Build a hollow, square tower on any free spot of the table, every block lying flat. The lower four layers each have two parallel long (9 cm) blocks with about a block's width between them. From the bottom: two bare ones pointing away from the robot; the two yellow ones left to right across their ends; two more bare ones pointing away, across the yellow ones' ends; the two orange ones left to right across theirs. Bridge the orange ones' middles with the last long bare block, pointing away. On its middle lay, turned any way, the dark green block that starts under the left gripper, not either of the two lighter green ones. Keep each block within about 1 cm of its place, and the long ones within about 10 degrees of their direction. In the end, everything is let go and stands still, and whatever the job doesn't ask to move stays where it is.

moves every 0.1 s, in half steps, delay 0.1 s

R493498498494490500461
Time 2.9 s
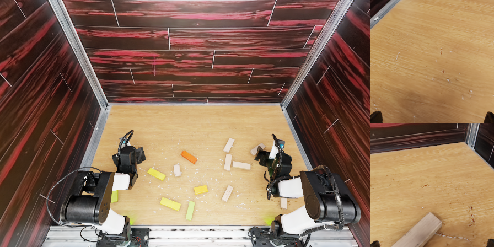C552 R605697371518533593598503480091 L432703370471550582595501533091

R488496495486482502461
R478494493478470502480
R472492495473462501500
R465502493467456498500
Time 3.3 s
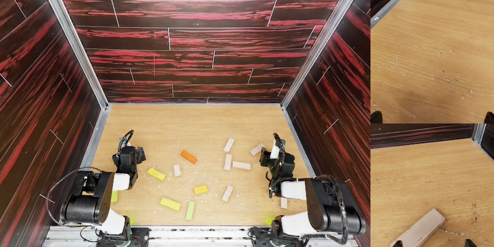C552 R604696370511538592599503487053 L432703370471550582595501533091

R459516486460452498500
R455522479456450497500
R455520477458450497500
R456516474459450494500
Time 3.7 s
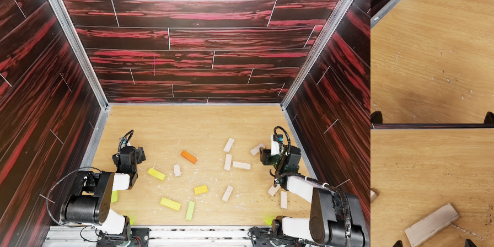C552 R600695370493552585600501507053 L432703370471550582595501533091

R457514472461450494500
R459512469461450492500
R459514469460450490500
R458520466460450488500
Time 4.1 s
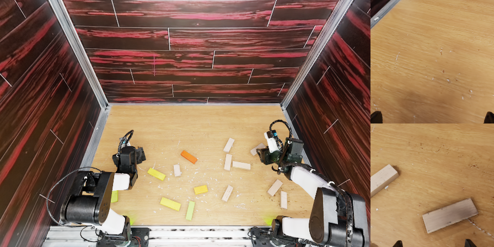C552 R595695369478565573596500529053 L432703370471550582595501533091

R457520464460450488500
R459518461461450485500
R457514462463448485500
R459512461464450482500
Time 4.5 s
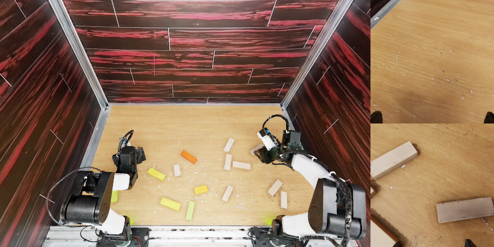C552 R591697367471578555587499549053 L432703370471550582595501533091

R461510461466450480500
R465510460465452478500
R469510459467452476500
R473512460468454473500
